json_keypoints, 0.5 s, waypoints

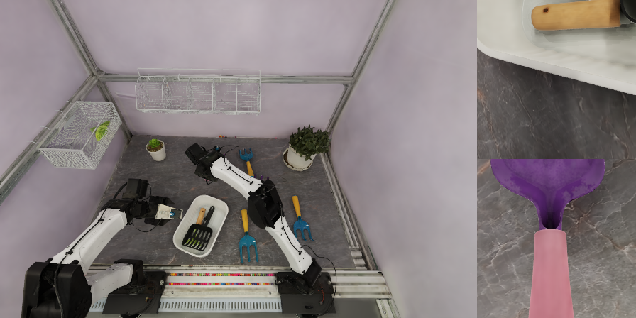R 424 74 105, 47 8 -88, -26 -94 -22, 24. L 240 218 100, 35 -44 -83, -89 13 -44, 56. Camera -120 -46 889, 63 -2 -78, 0 -100 2
{"right": {"points": [368.0, 65.4, 210.5, 429.6, 95.0, 109.4, 418.1, 54.0, 99.8]}, "left": {"points": [198.9, 270.7, 199.0, 206.9, 222.7, 82.9, 274.0, 212.8, 116.3]}}

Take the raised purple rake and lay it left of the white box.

{"right": {"points": [376.1, 4.4, 272.3, 369.7, 101.1, 200.7, 358.0, 89.7, 189.2]}, "left": {"points": [253.8, 294.3, 193.1, 289.7, 183.3, 144.7, 346.7, 208.8, 192.3]}}
